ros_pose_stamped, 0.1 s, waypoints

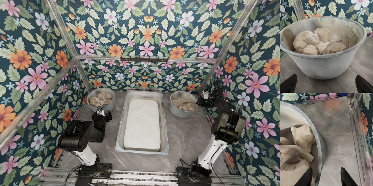R 481 -462 134, 55 7 -83, -10 -98 -15, 44. L 376 344 105, 93 25 -26, 24 -97 -5, 92. Camera -118 34 865, 69 2 -72, 4 -100 1
right_pose: {position: {x: 0.4815, y: -0.4621, z: 0.1339}, orientation: {x: -0.954, y: 0.070, z: -0.287, w: 0.059}}
right_gripper: {position: 0.0441}
left_pose: {position: {x: 0.3757, y: 0.3443, z: 0.1047}, orientation: {x: -0.789, y: -0.081, z: -0.602, w: 0.096}}
left_gripper: {position: 0.0924}

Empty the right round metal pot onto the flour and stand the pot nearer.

right_pose: {position: {x: 0.4995, y: -0.4588, z: 0.1318}, orientation: {x: -0.949, y: 0.069, z: -0.304, w: 0.047}}
right_gripper: {position: 0.0443}
